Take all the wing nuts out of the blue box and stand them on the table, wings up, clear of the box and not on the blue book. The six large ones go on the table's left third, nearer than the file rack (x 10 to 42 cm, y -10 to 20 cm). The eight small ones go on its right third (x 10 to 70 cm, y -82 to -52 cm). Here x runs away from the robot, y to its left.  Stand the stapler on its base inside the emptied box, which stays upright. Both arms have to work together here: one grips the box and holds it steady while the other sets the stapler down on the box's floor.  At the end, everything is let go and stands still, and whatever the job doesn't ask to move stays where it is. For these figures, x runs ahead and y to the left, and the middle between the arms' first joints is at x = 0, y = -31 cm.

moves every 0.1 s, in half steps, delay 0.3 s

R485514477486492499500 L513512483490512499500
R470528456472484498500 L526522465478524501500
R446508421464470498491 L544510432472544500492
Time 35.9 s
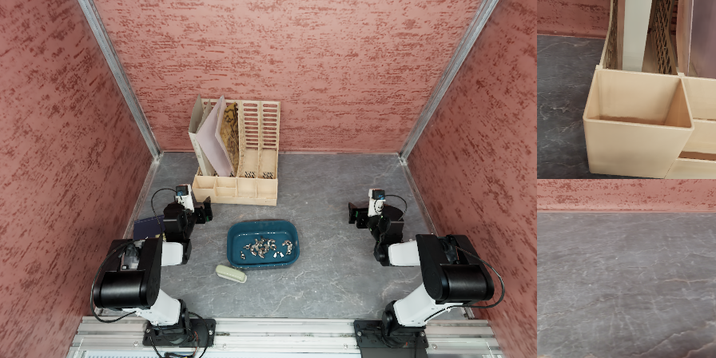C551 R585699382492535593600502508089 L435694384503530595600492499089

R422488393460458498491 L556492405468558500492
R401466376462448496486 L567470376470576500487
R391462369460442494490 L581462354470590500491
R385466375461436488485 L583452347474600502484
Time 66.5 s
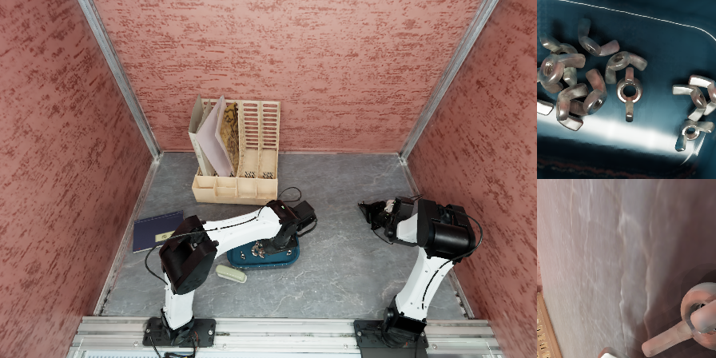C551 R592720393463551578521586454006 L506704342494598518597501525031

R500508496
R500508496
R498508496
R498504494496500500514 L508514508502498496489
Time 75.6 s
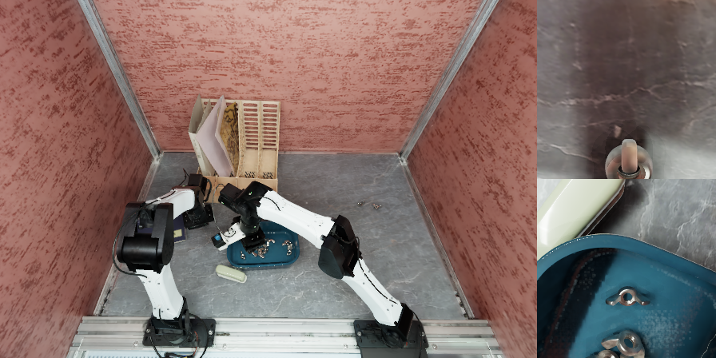C551 R480702343484598491452501588059 L438720372494599516596501529005

hold
R490518505502502504495 L500504502
R475536511506504508495 L500508504502498500500
R471552508506504508494 L500510504
R470554506506504508494 L500514502
R474544504506504508495 L498516498
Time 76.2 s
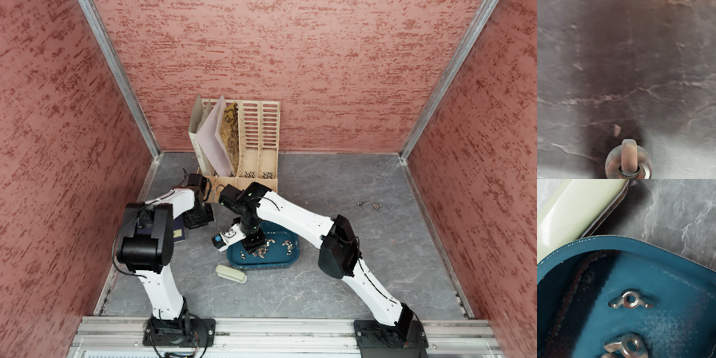C551 R480704342485598490452502588056 L438720372494598517596501529005

R476540501504504506500 L498518494
R478536499504504504500 L498516492
R478532501504504504500 L498514492
R484536497502504502500 L499514490494500500514
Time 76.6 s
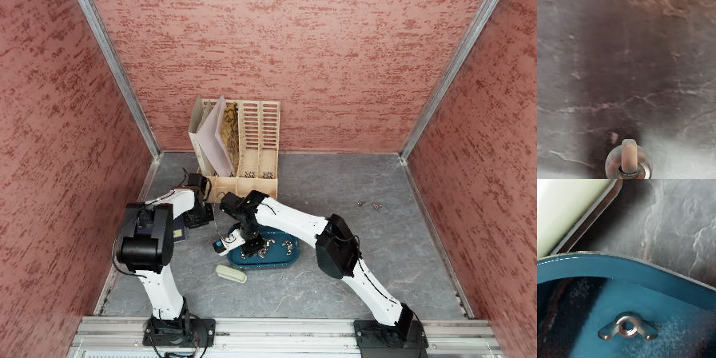C551 R479713342484598490453501588049 L438720373494598518596500529005

R490540495500502498500 L499512486492498502513
R494534496 L499494476490498501508
R492526498 L500476466486498501500
R494520498 L500440466490498501500
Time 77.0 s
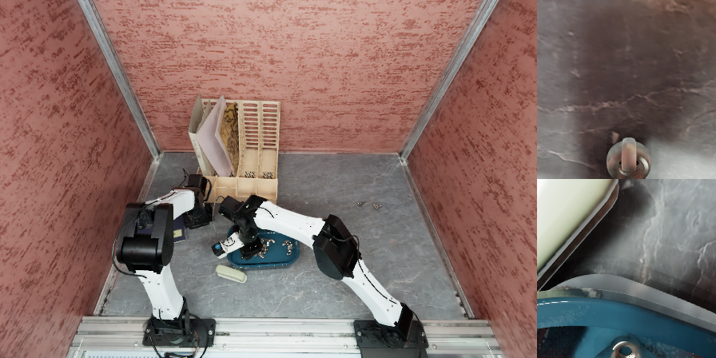C551 R478716342483598491453500588048 L438721373494598518596500529014

R494518498 L502410474494498502500
R496518498 L502410492502498500500
R496518498 L504428500504498500500
R498518498500504498495 L504470494
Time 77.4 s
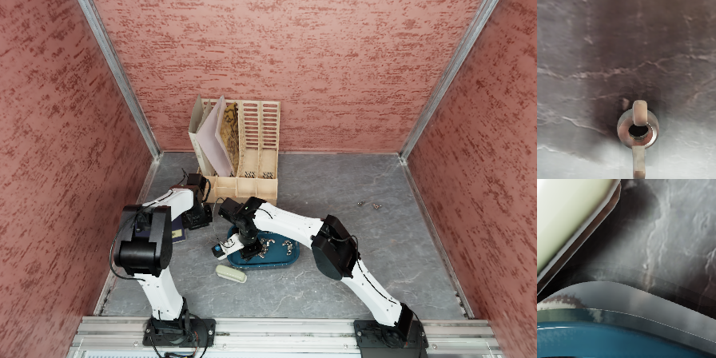C551 R478718342483598491453500588048 L438716369494599515596501529018

R500512500500502498495 L503496488494498502500
R500506502500502498494 L503506490494498502500
R500500504502502500494 L500506494
R498496504502500500494 L500504496
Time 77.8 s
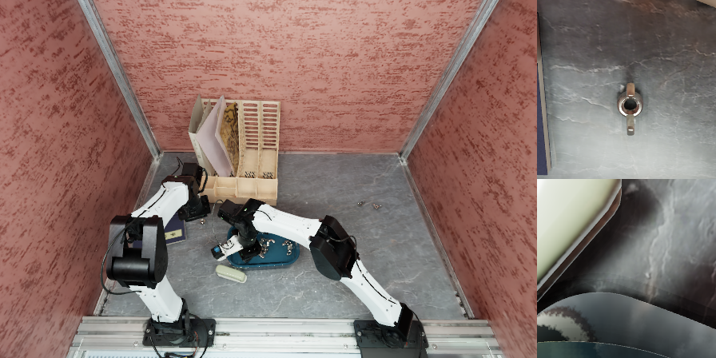C551 R477720341483598490453501588045 L438704370495598520596500529018

R498494504502500502494 L500504496
R500494504502500500494 L500504498
R500494504502500500494 L500504498
R498494504502500502495
